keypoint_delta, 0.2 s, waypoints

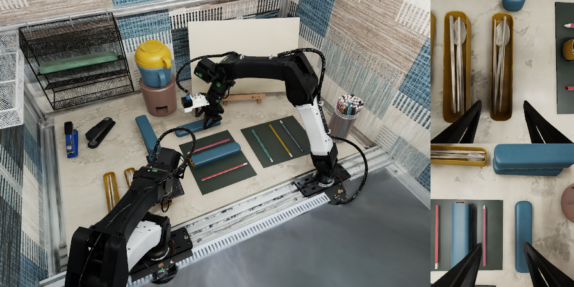R -48 749 801, -42 89 -15, -42 -4 91, 70. L -167 808 516, -14 89 43, 92 -5 39, 68. Camera 851, 0 74 67, 100 0 0

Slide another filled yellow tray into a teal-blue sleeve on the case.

R476511544511504495508506504 L499499501506501500498502498
